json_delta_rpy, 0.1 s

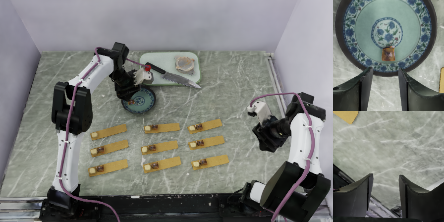R 190 -368 129, 25 29 -92, 74 -67 -1, 40. L 447 129 57, 5 -40 -91, -99 -13 0, 40. Camera -179 6 955, 52 -3 -85, -2 -100 3

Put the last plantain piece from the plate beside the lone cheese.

{"left": {"position": {"x": -0.6, "y": 0.2, "z": -3.1}, "rotation": {"roll": 0.2, "pitch": 0.4, "yaw": 0.1}, "grip": 0.45}}
